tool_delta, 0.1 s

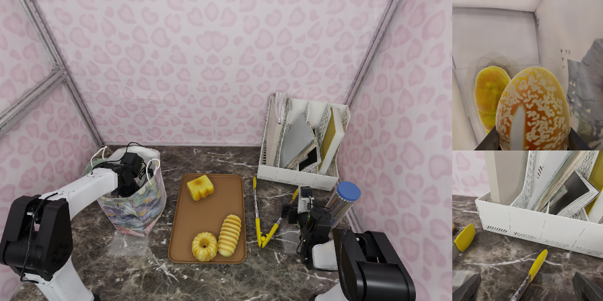R 277 713 466, -1 25 97, 100 -7 3, 93. L -275 743 443, 17 97 14, 97 -15 -16, 54. Camera 810, 1 71 71, 100 -2 0

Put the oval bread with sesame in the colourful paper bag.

R500500500 L499500500500499500520
